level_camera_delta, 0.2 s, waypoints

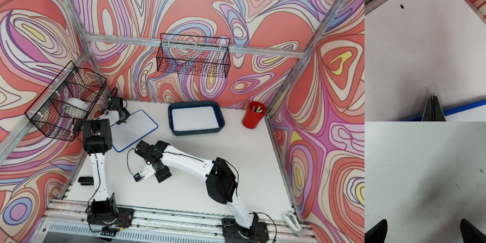R -96 796 330, -8 99 14, -55 -16 82, 90. L -371 865 730, -15 80 59, 76 -29 58, 0. Camera 881, 2 78 63, 100 -3 0

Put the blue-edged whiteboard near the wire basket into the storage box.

R500500500500500500501 L512518471491502499500
